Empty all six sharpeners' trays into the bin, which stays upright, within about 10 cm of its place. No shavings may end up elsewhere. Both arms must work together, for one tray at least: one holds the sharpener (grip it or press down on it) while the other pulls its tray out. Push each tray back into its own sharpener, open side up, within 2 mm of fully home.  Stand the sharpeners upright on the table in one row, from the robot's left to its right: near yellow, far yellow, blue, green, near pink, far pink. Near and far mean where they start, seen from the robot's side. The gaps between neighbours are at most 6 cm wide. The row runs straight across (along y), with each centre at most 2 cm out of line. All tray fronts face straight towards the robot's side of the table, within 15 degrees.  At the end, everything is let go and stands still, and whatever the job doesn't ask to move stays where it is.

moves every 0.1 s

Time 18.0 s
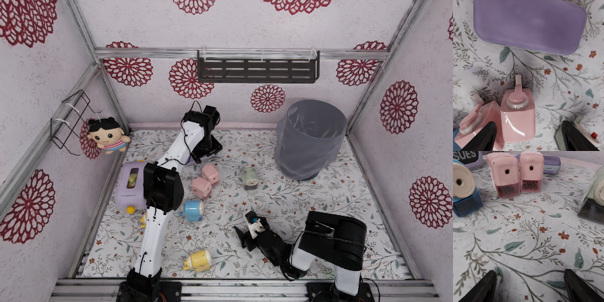C550 R516712345447540575580497559073 L479689406502598518584489553068

R493494500500500503500 L505504496495499500500
R494494501500500503500 L503504495495499500500
R496496501 L502504494496499501500
R498498500 L500504491495499501500
R499498499 L499504491496499501500
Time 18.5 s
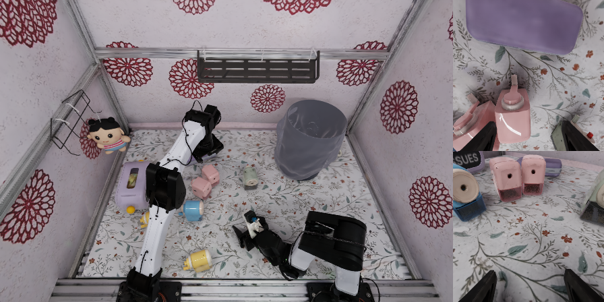C550 R514711345446539575580498559073 L480689407503598517584488553068

L499504492496499501500
L499504492496499502500
L499503493496499501500
L499502495497500501500
L500501498
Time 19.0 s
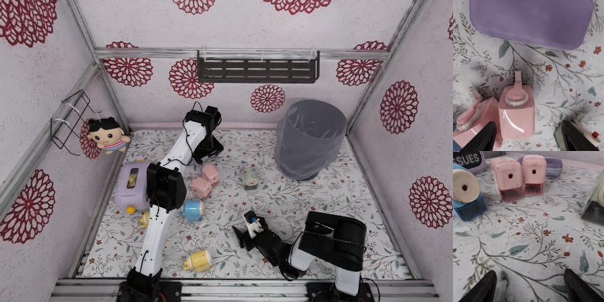C550 R514711344445539574580499560073 L480690404502599514583491554068

hold
hold
hold
hold
hold
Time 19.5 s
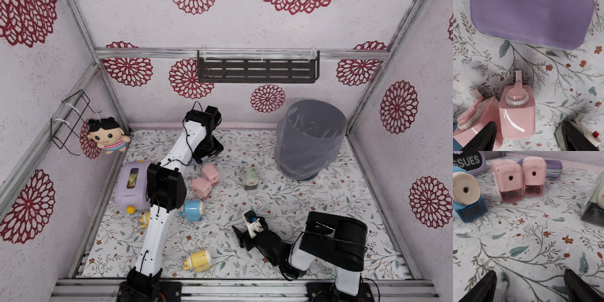C550 R514710345445538574580499560073 L480690404502599513583491554068

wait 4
L500503495499500500500
L500505490497500499500
L500509486495500499500
L500504486496500499500
L500500492498500498500
L501499495499500499500
